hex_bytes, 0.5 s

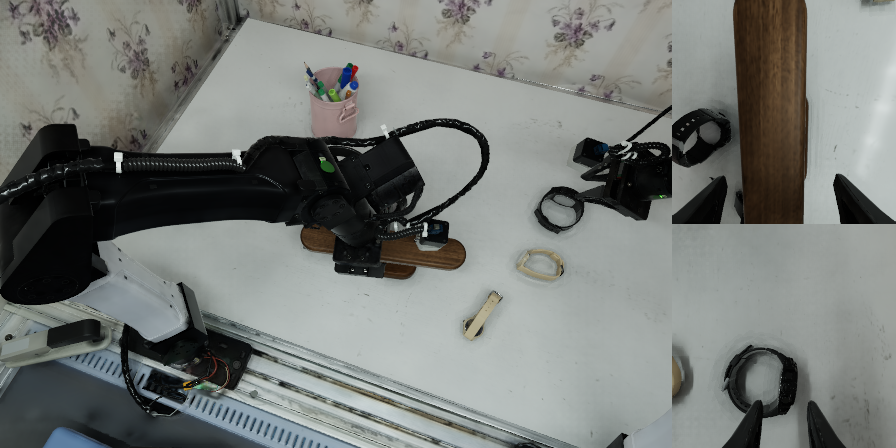R 403 622 426, -41 81 43, 34 -30 89, 32. L 57 616 320, 33 93 18, -15 24 -96, 78. Camera 714, -1 87 50, 100 1 0

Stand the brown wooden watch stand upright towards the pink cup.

8207E77398057FB8008877B680788D80A7FE806362
